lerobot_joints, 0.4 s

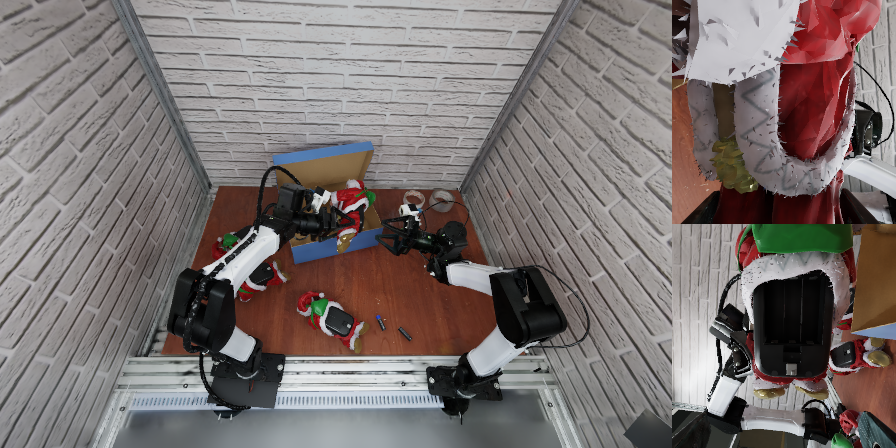R joints 16 97 45 64 -64 93, 338 -48 253, 16 98 7, 13 5 -99, 92. L joints -16 85 65 -14 52 -45, 340 64 259, 26 -90 -34, -18 -39 90, 69. Camera -135 83 886, 61 1 -79, 7 -100 4
{"right_j1.pos": 16.5, "right_j2.pos": 97.3, "right_j3.pos": 44.5, "right_j4.pos": 63.8, "right_j5.pos": -64.5, "right_j6.pos": 92.5, "right_grip.pos": 98, "left_j1.pos": -16.3, "left_j2.pos": 85.2, "left_j3.pos": 64.6, "left_j4.pos": -13.8, "left_j5.pos": 52.4, "left_j6.pos": -45.1, "left_grip.pos": 74}

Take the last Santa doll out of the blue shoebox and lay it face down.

{"right_j1.pos": 16.6, "right_j2.pos": 99.0, "right_j3.pos": 45.3, "right_j4.pos": 64.8, "right_j5.pos": -64.4, "right_j6.pos": 93.1, "right_grip.pos": 99, "left_j1.pos": -15.9, "left_j2.pos": 84.0, "left_j3.pos": 62.8, "left_j4.pos": -13.2, "left_j5.pos": 53.3, "left_j6.pos": -46.0, "left_grip.pos": 62}
